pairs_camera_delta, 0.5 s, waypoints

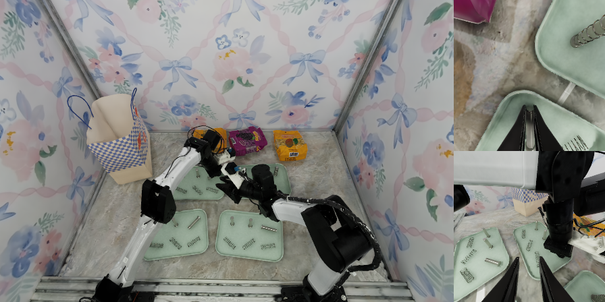R -21 118 852, -85 -13 50, 45 -68 58, 31. L -38 100 1043, 32 49 81, 49 65 -58, 11. Camera 878, -3 -64 -76

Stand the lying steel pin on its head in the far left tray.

R: position x=+0 y=+0 z=+0 rotation rx=-23.6 ry=-4.0 rz=+13.6 grip=-1 | L: position x=-9 y=-11 z=-33 rotation rx=-0.2 ry=+0.0 rz=-0.7 grip=-11
